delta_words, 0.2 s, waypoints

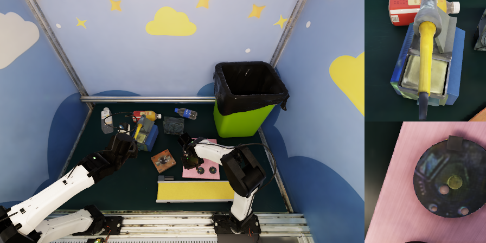R 57 858 399, -4 99 12, 94 0 33, 25. L -229 662 417, 2 59 81, 100 1 -4, 46. Camera 879, 1 77 64, 100 -1 0

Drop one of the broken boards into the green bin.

R right 3 up 24 near 2 tipright 1 close 8 L right 0 tipaway 0 close 1
